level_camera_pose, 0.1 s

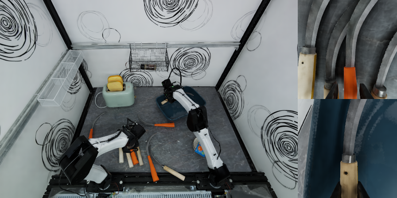R 178 827 710, 16 85 50, 54 35 -77, 20. L -123 853 327, -12 96 25, 93 2 36, 28. Camera 883, 0 76 65, 100 0 0
R544707427516585550554535423020 L469713332488596525593502536028

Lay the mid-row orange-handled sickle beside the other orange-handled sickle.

R544706427516585550554535423000
